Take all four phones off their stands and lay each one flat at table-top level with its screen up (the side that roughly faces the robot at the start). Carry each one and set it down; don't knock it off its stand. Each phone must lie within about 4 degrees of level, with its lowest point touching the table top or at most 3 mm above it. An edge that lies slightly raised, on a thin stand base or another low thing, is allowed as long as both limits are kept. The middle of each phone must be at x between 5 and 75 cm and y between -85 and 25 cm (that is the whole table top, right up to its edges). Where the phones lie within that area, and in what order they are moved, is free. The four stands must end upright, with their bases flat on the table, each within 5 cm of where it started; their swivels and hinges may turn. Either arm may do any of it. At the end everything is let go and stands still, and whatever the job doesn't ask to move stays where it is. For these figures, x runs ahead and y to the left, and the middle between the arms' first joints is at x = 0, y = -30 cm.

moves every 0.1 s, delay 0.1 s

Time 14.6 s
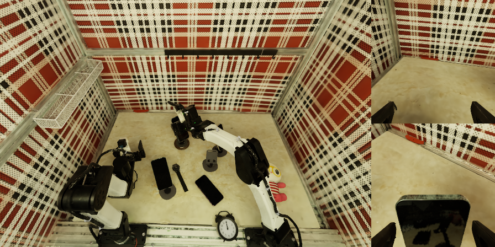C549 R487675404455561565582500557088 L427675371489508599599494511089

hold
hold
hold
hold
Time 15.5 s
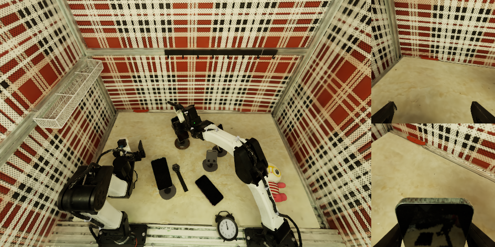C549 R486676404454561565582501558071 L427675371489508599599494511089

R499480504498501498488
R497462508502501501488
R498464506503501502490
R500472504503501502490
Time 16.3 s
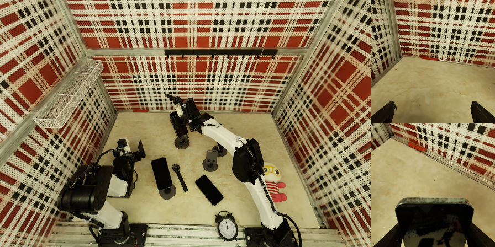C549 R485668406454561564582501557071 L427675371489508599599494511089

R501493501
R501492501
R501493501
R501493501
R501493501
R500493501
R500493500
R519491483492504498490
R538490465483509496490
R558479450477512495490
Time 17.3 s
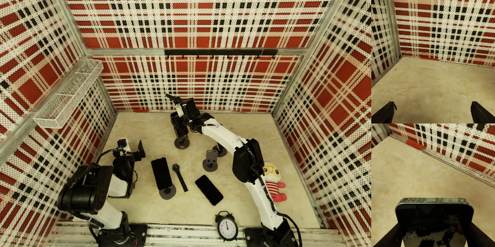C549 R487669405456564563583503556071 L427675371489508599599494511089

R571466443475514495490
R578463446476514496490
R581473448475514495490
R585494454472512493490
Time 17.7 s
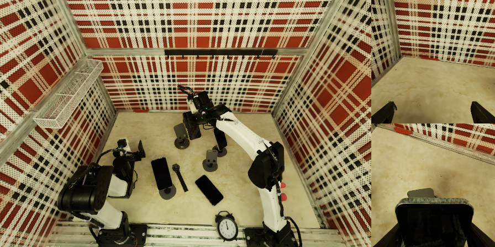C549 R506654392466575556590510542071 L427675371489508599599494511089

R585509459470510491490
R585522471470509491490
R584522479473508492490
R580526490476506493490
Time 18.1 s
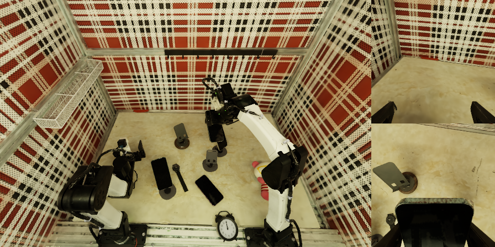C549 R535652386479588543597512523071 L427675371489508599599494511089

R575534499478504492490
R567551508478503492490
R561566513478502492490
R552577516479501493490
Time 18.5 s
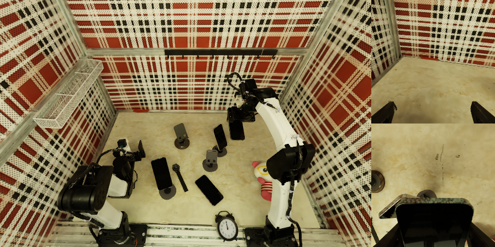C549 R562657390489594533599509508071 L427675371489508599599494511089

R547579518482500493490
R537582518486499494490
R530586518488499494490
R519587511489498496490
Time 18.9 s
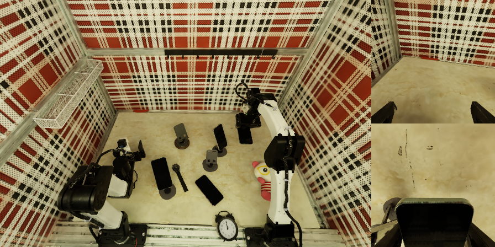C549 R579679398496598520600504501071 L427675371489508599599494511089

R511591504488498497490
R504580489486497498490
R501566480486497499490
R500542479489497499490
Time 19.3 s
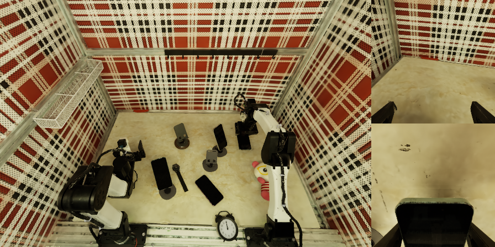C549 R583702401498599513600502500071 L427675371489508599599494511089

R500526483491497499490
R499518486492497500490
R499517485492497500490
R499517484492497500490
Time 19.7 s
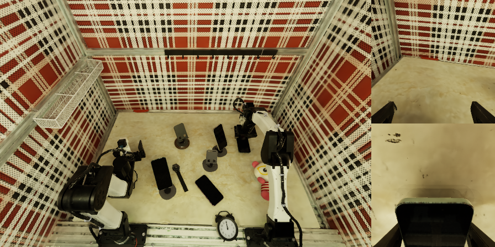C549 R583706401499599511600501500071 L427675371489508599599494511089

R499517484491497500490
R499517484491497500490
R499514486492498500490
R499509489495499500519
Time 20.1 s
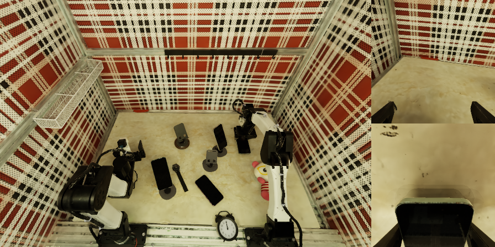C549 R583709399499600508600501502071 L427675371489508599599494511089

R499502493497500500519
R499500496499500500515
R499497499
R499498500
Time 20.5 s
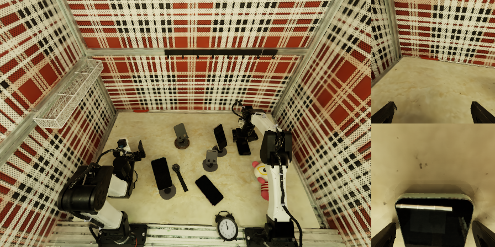C549 R583711397499600504600501502088 L427675371489508599599494511089

R499497500
R499497501
R500497501
R500497501
R500497501
R500497501
R500497501
R500497501
R500497501
R500497501
R500497501
R500497501
R500497502
R500497502
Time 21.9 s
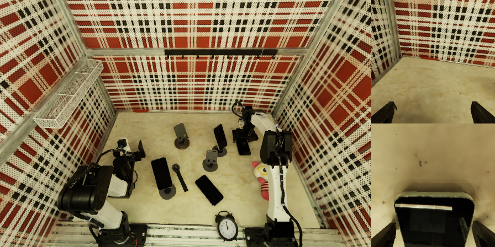C549 R583711397499600504600501502088 L427675371489508599599494511089

R500498502
R500498502
R494478513507495503500
R489459525513489507500
R481433521524481512500
R473415511533474516500
R467417492537470518500
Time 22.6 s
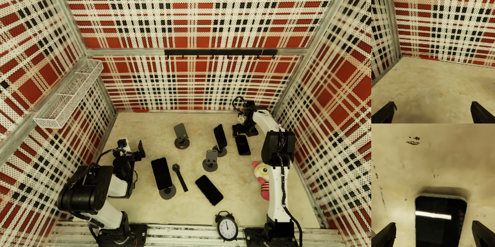C549 R580700400493598516599505512088 L427675371489508599599494511089

R463425491542468519500
R460442491544468519500
R458453489544468519500
R456455485545469518500
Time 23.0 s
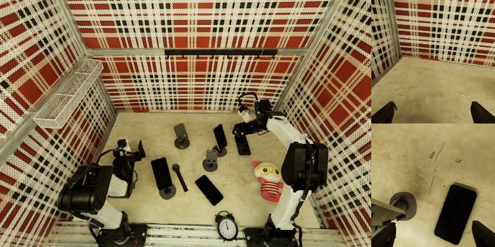C549 R571677389469584544590511541088 L427675371489508599599494511089

R455449482548471518500
R457459473539476515500
R459472464529480512500
R470483478518486508500
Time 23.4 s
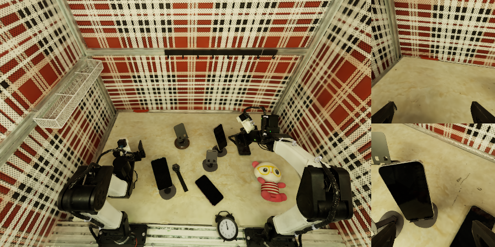C549 R560668378447560561578505563088 L427675371489508599599494511089

R479490492511490505500
R488492505508493503500
R492497505505495502500
R493500504503496501500
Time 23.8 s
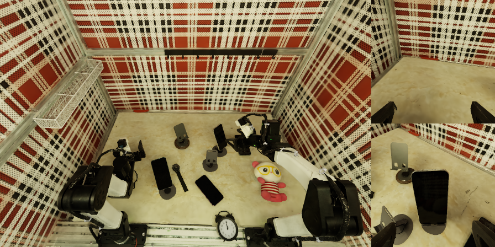C549 R555664373441551562573501569088 L427675371489508599599494511089

R494502503502496501500
R495503503501497501500
R496504502
R497504501
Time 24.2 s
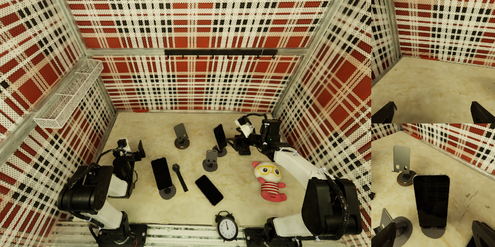C549 R554664374439549562571500570088 L427675371489508599599494511089

R498502500
hold
hold
hold
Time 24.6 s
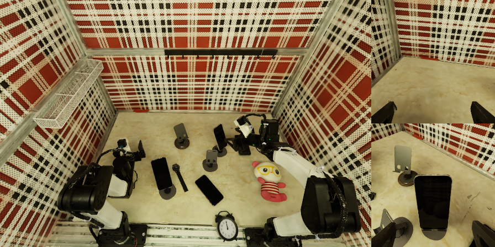C549 R554664374438548562570500571088 L427675371489508599599494511089

R492504515503504500500
R484507531506508500500
R474518535504507500500
R472522533501506500500
R479515529501505500500
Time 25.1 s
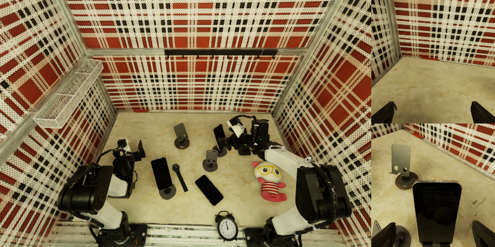C549 R546671379438549561570499572088 L427675371489508599599494511089

R485505527502504500500
R494494522503505501500
R500491516503505501500
R502492510502505501500
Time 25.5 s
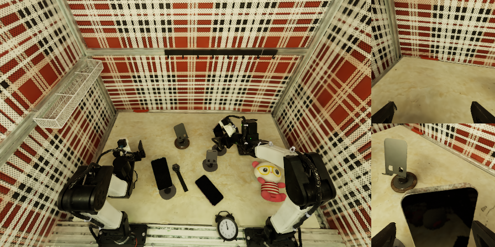C549 R540676384438550561569499572088 L427675371489508599599494511089

R503492508501504501500
R503493508501504500500
R503493507501504500500
R503495506501503500500
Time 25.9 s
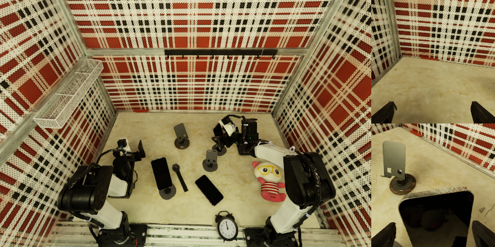C549 R541675386439549562570498571088 L427675371489508599599494511089

R502498504
R501498502
hold
hold
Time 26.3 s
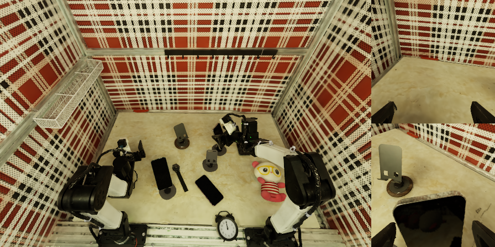C549 R541674387440548564572498569088 L427675371489508599599494511089

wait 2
R498501502
R495502504
R496502503
R497502502
hold
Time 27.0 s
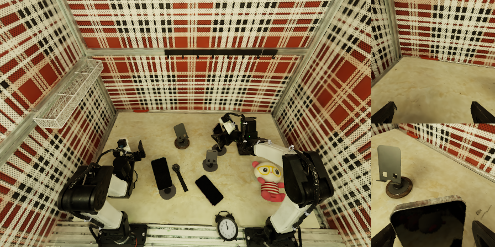C549 R540675388440549564572498569088 L427675371489508599599494511089

hold
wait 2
R499501500500500500469
R499499500500500500469
R497497499497500500483
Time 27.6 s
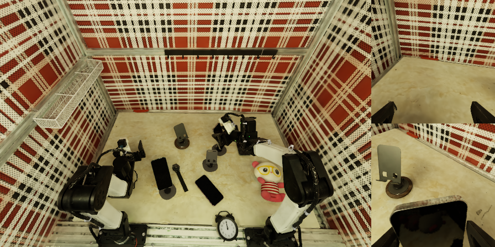C549 R540675388440549564572498569073 L427675371489508599599494511089

R496495498494500499486
R495478500498500500486
R495460502503500501486
R497463501504500501490
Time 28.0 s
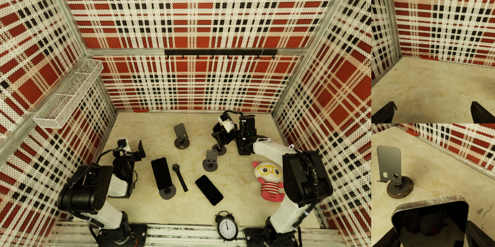C549 R539673388441552562572500569072 L427675371489508599599494511089

R499469499504500501490
R500475497504500501490
R500479496504500501490
R500479497504499502490
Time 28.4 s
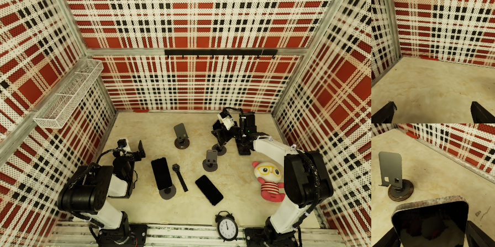C549 R539670389441552562573500569072 L427675371489508599599494511089

R500478498505499502490
R500479498505499502490
R499485499504499501490
R499493500
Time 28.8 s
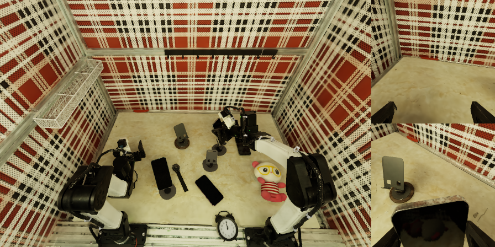C549 R539666389441550564573499569072 L427675371489508599599494511089

hold
hold
hold
R518513475486507493490
R538525450473515486490
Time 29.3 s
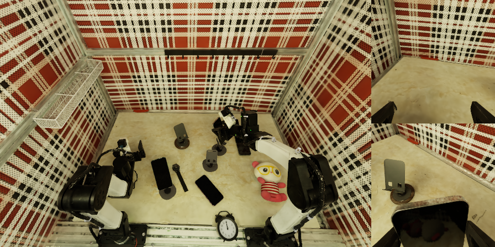C549 R539665388441550564573499569072 L427675371489508599599494511089

R552524430467523481490
R559524420465528479490
R555540421463531478490
R548556423460531478490
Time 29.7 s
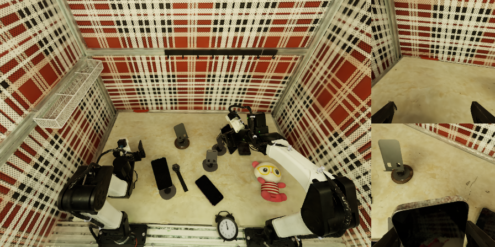C549 R549662372458568561584502554072 L427675371489508599599494511089

R538574428457531478490
R534580432456531478490
R528583440460529480490
R524587446462527481490
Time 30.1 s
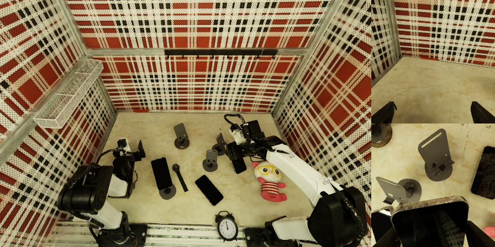C549 R555675354482589541595505531072 L427675371489508599599494511089

R521590455468521482490
R517586464473515484490
R518570468480510486490
R520554470484506488490
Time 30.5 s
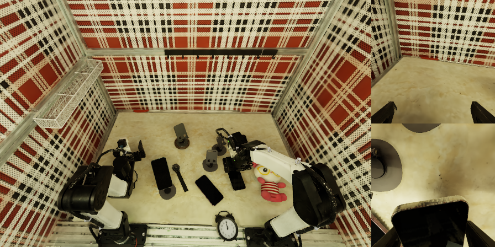C549 R556699344497599513599502513072 L427675371489508599599494511089

R519533475490504490490
R516521480492502491490
R515516482493501491490
R515515482492501491490
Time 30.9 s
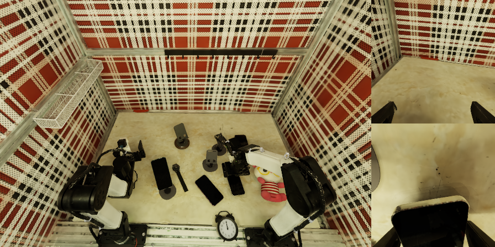C549 R557706342499600509600500510072 L427675371489508599599494511089

R516515480492501491490
R516515480491501491490
R514513481492501492490
R510508486494500494490
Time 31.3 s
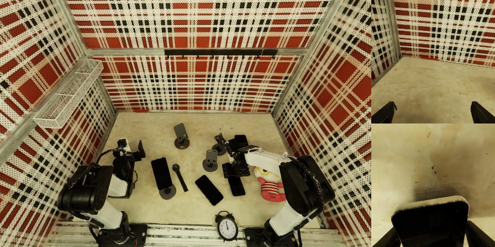C549 R559708341502600507600497509072 L427675371489508599599494511089

R507505490496500497518
R504502494497500499518
R502501497499500500514
hold
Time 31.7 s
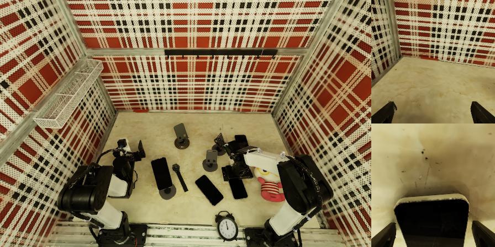C549 R560710338506600503599494509088 L427675371489508599599494511089

hold
hold
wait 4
R501486487493495500500 L499512494489499498500
R504473473487491499500 L498525488479498496500
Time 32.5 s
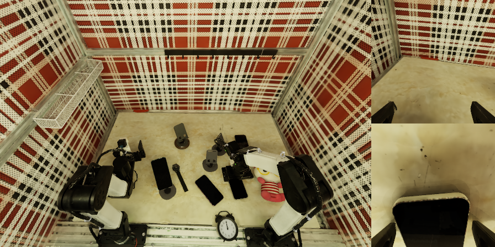C549 R561710337506600502599493510088 L427676371489509599599494511089

R507450475486484502500 L500511482479496495500
R508431485489478507500 L502499479482495494500
R507429510499484509500 L505492474484492493500
R508437525505492508500 L508492470484490493500
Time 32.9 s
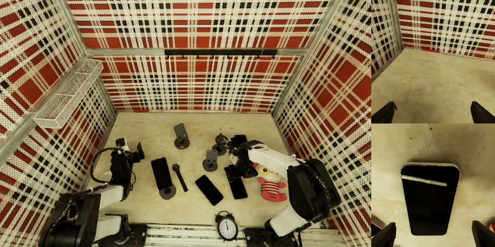C549 R562697334505600494597496522088 L427672366488520597599492514089

R504462517504496505500 L511498464482488492500
R501480506501496503500 L512501459481485493500
R499492497498497502500 L517504455480485493500
R498493497499497502500 L520505452480485493500
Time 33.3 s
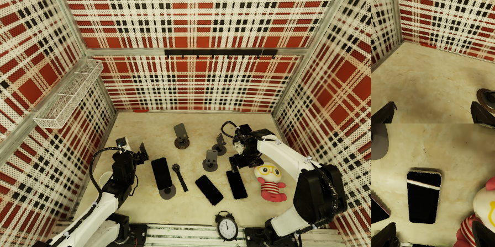C549 R565686339502600499597498526088 L436664357486529595597485518089

R497493500500498503500 L523509452478486494500
R496493502501499503500 L523511452478487496500
R497493503 L520514452477487499500
R498494503 L516518452476486503500
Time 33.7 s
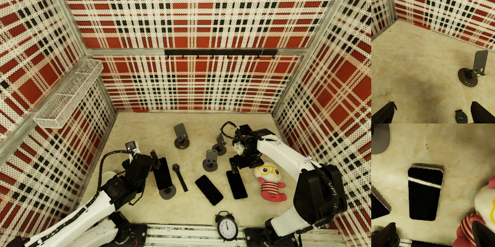C549 R565686338501600497596500528088 L452663344490548587596480522089

R499496502 L512517449475485506500
R500497501 L510513446475484508500
R500498501 L520505453481491509500
L531498462487498509500
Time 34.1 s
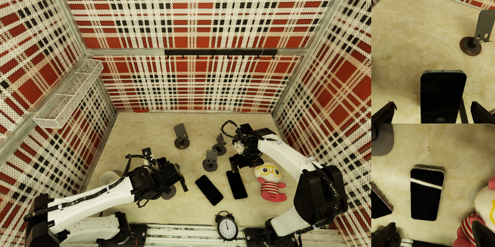C549 R564685339500600498596501528088 L465668330483568571595492530089

L517496476493499507500
L500497487496497506500
L485497493498495505500
L485496496499496505500
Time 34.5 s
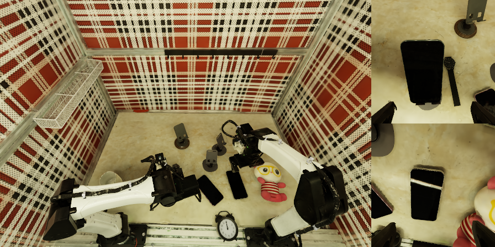C549 R564685339499600498596501528088 L475668322483573566596497528089

L488496497499497505500
L489496498499498504500
L491496498499499504500
L493498499499499503500
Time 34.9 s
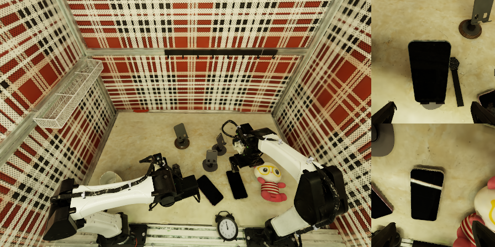C549 R564685339499600498596501528088 L473668322480573565595499531089

L495498500
L498499500
hold
hold
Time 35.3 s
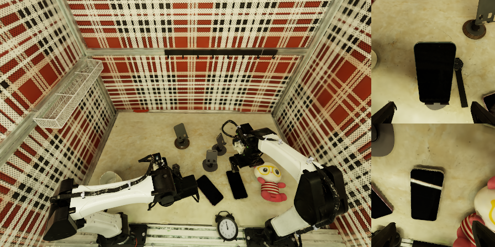C549 R564685339499600498596501528088 L471667322477573565595501532089

hold
hold
L511510516503504496500
L522521532506508492500
L510533538505506495500
